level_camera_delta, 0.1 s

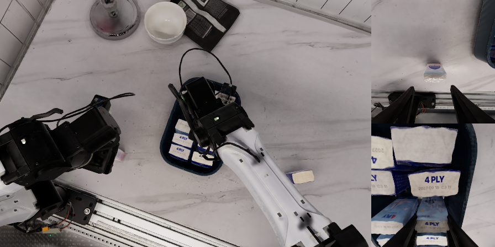R 66 686 126, 4 99 14, 94 1 -34, 41. L -200 634 80, 5 99 17, 95 1 -30, 68. Camera 751, 0 98 22, 100 0 0

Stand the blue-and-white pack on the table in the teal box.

R500500500500500500494 L500500500500500500501
